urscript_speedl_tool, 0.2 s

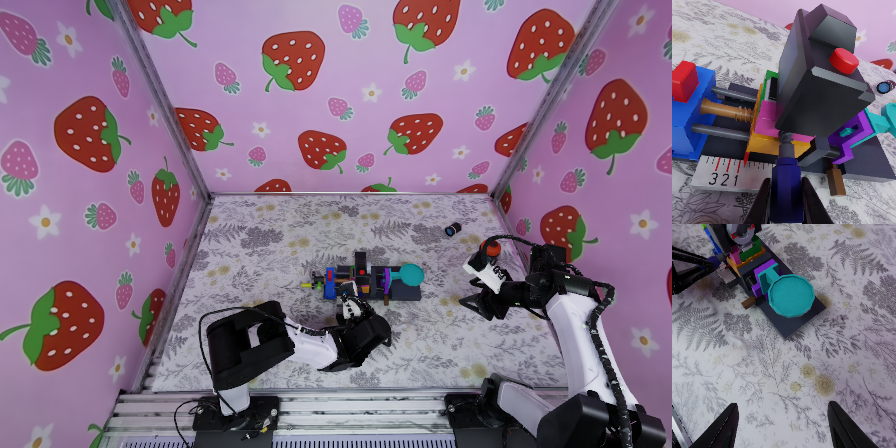R 335 701 357, -52 74 41, 63 1 78, 63. L 68 805 385, 16 40 90, 94 -34 -1, 20. Camera 883, 0 77 64, 100 0 0

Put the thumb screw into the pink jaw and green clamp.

speedl(in_tool([0.000, 0.000, 0.000, 0.00, 0.00, 0.00]), a=5) # right
rq_move(81) # right
speedl(in_tool([0.000, -0.006, 0.009, -0.32, 0.00, -0.62]), a=5) # left
rq_move(255) # left
